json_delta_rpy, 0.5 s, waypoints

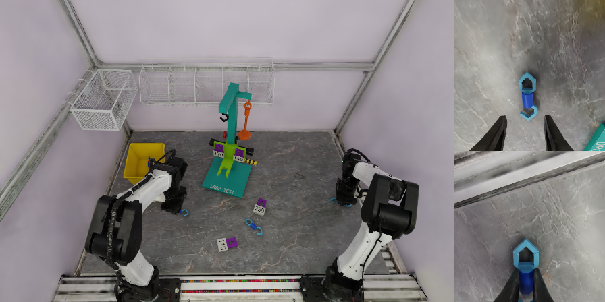R 318 -452 19, -5 -21 -98, -96 29 -1, 15. L 278 246 57, 1 4 -100, 98 -21 0, 42. Camera -102 56 877, 63 -1 -77, -1 -100 1

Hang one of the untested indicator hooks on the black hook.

{"right": {"position": {"x": -1.5, "y": 8.8, "z": 21.8}, "rotation": {"roll": -0.1, "pitch": 0.1, "yaw": 0.5}, "grip": 0.00}, "left": {"position": {"x": -0.9, "y": 0.1, "z": 0.1}, "rotation": {"roll": -0.5, "pitch": -0.5, "yaw": 0.2}}}
